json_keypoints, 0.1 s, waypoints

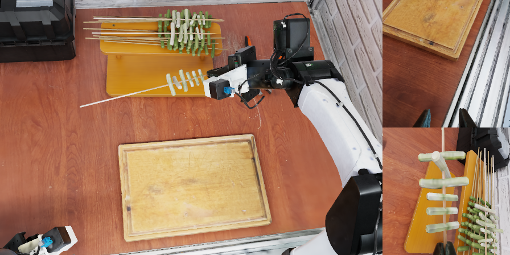R 411 -141 214, 35 74 -58, 69 21 69, 1. L 67 159 128, 34 -62 -70, -88 -48 0, 27. Camera -4 -5 872, 40 -11 -91, -5 -99 10
{"right": {"points": [368.6, -229.2, 283.7, 403.5, -143.2, 206.9, 418.0, -138.8, 221.3]}, "left": {"points": [25.6, 233.7, 212.4, 45.9, 147.7, 127.8, 87.4, 170.5, 127.9]}}

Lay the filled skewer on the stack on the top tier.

{"right": {"points": [416.7, -227.9, 316.5, 458.6, -148.0, 236.8, 474.0, -146.1, 249.3]}, "left": {"points": [25.0, 234.8, 214.4, 45.9, 149.3, 129.3, 87.5, 172.7, 129.5]}}
